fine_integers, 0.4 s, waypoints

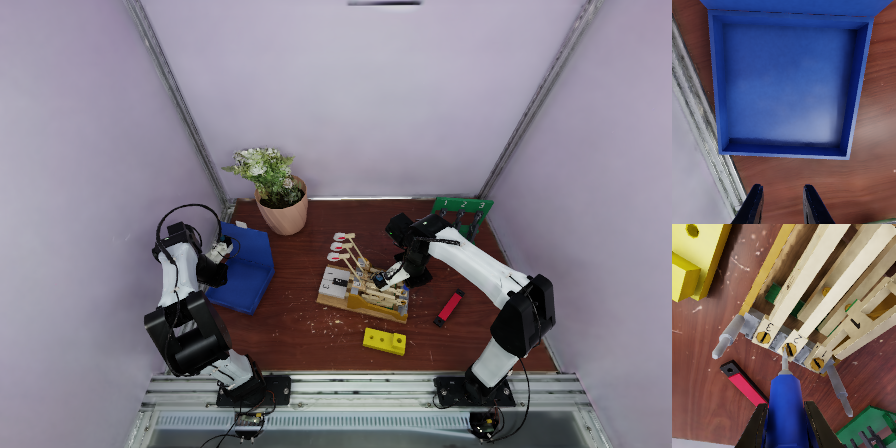R 259 -139 157, 0 -3 -100, 95 32 -1, 23. L 276 437 142, 19 -6 -98, -29 -96 0, 24. Camera -123 67 884, 64 1 -77, 0 -100 -1
25857,-13890,15672,18177,25411,-451,2278,27619,43702,14164,30635,-4617,3068,2395

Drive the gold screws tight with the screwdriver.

26374,-13876,16689,16901,26026,126,1174,27616,43716,14159,30626,-4633,3066,2430
